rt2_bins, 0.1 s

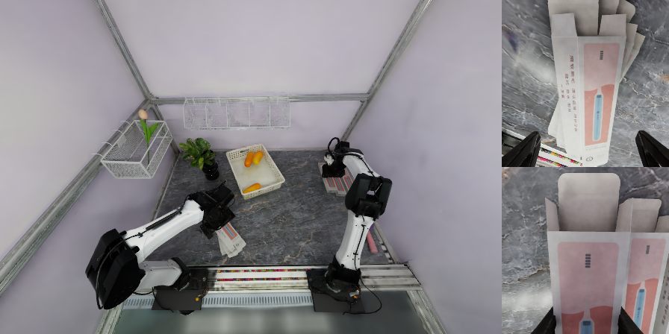R 490 -415 62, 23 -3 -97, 1 -100 3, 48. L 192 161 88, 5 -6 -100, 68 -73 7, 88. Camera -47 22 791, 64 1 -77, 1 -100 0

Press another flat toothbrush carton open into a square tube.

0 128 128 128 128 128 128 151 128 128 126 128 128 128 1
